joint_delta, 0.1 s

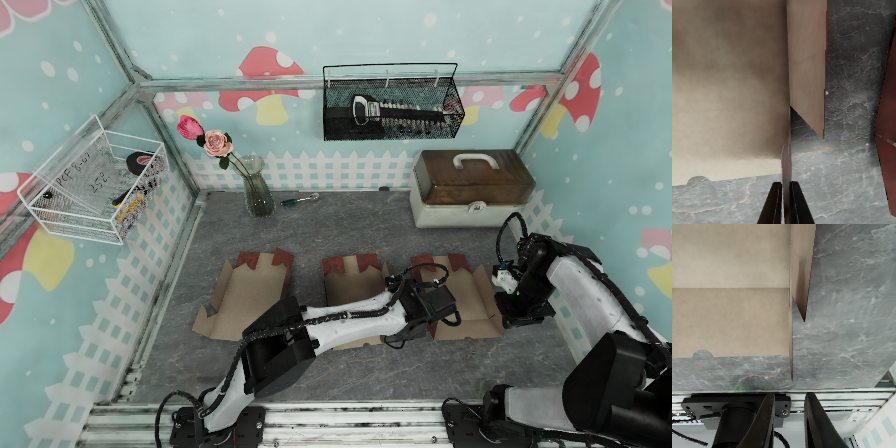R joints -16 82 61 -76 6 -20, 190 -378 108, -16 -6 -99, 6 -100 5, 20. L joints -69 126 102 -58 -10 -73, 196 -114 55, 22 -8 -97, 8 -99 10, 4. Camera -52 41 797, 62 0 -78, -1 -100 0

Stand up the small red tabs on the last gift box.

R484428462517446462501 L499509494499498499496
